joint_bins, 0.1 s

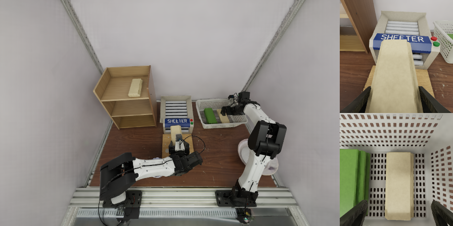R joints -13 123 104 -40 -8 -13, 535 -404 106, 52 2 -86, 4 -100 0, 90. L joints -70 103 61 -16 -64 -55, 274 0 133, 92 9 -38, 10 -100 0, 71. Camera -42 39 795, 64 1 -77, 0 -100 -1

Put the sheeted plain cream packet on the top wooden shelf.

128 128 128 128 128 128 255 130 116 130 118 132 133 181
